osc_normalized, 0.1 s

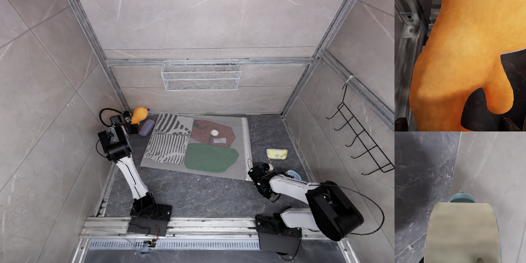R 201 -367 86, 44 -82 -35, 22 -28 93, 49. L 502 587 34, 73 10 -68, 12 -99 -2, 72. Camera -156 45 884, 62 8 -78, 11 -99 -1

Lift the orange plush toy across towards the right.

[-0.002, 0.000, -0.031, -0.004, -0.003, 0.000, 0.85, 0.013, 0.002, -0.020, 0.000, 0.000, 0.000, -0.57]
